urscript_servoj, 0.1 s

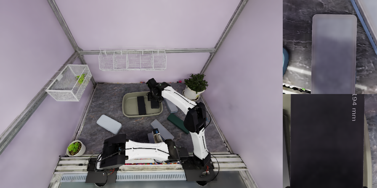R joints 34 125 117 -62 13 31, 442 -57 131, 40 -2 -92, -1 -100 2, 68. L joints -87 113 88 -71 -25 -102, 88 -42 82, 40 12 -91, 24 -97 -2, 88. Camera -53 57 795, 63 0 -77, -1 -100 -1
servoj([0.5961, 2.1856, 2.0393, -1.0853, 0.2265, 0.5404]) # right
rq_move(61) # right
servoj([-1.5225, 1.9798, 1.5388, -1.2341, -0.4448, -1.7860]) # left
rq_move(4) # left

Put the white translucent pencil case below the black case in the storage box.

servoj([0.6067, 2.1885, 1.9004, -0.9422, 0.2162, 0.5185]) # right
rq_move(180) # right
servoj([-1.5242, 2.0063, 1.4903, -1.1570, -0.4451, -1.7837]) # left
rq_move(1) # left
